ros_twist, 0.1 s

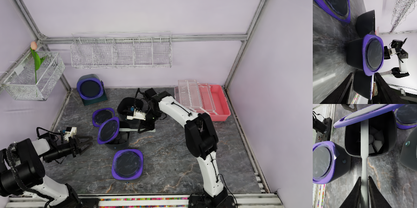R 322 23 120, -22 58 -78, 96 -1 -28, 13. L 270 276 102, 48 -84 -26, 5 -27 96, 45. Camera -121 -59 855, 64 -1 -77, -2 -100 -1

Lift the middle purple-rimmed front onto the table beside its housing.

right_twist: {linear: {x: 0.001, y: -0.002, z: -0.006}, angular: {x: -0.04, y: 0.00, z: 0.00}}
right_gripper: {position: 0.000}
left_twist: {linear: {x: -0.031, y: -0.020, z: 0.009}, angular: {x: -0.22, y: 0.24, z: 0.22}}
left_gripper: {position: 0.045}
